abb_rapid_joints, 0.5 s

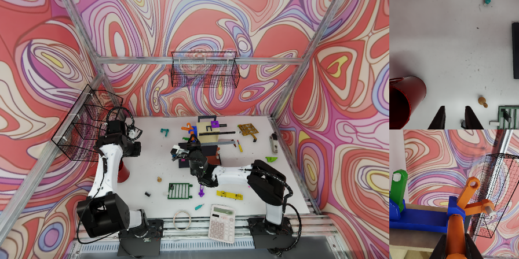R joints 61 112 66 47 56 -97, 367 57 235, 100 6 0, -1 12 99, 19. L joints 12 79 74 -62 7 11, 309 348 201, 40 -4 -91, 0 -100 5, 21. Camera -123 65 890, 64 -2 -77, -2 -100 1
T_ROB_R: MoveAbsJ [61.0,111.8,65.5,46.8,56.4,-97.2], vmax, fine, tool0;
T_ROB_R: g_MoveTo 18.6;
T_ROB_L: MoveAbsJ [12.4,78.9,74.1,-61.7,6.6,10.7], vmax, fine, tool0;
T_ROB_L: g_MoveTo 20.9;

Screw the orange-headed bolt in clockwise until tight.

T_ROB_R: MoveAbsJ [60.9,112.1,65.2,48.3,55.3,-40.4], vmax, fine, tool0;
T_ROB_R: g_MoveTo 0.0;
T_ROB_L: g_MoveTo 21.6;
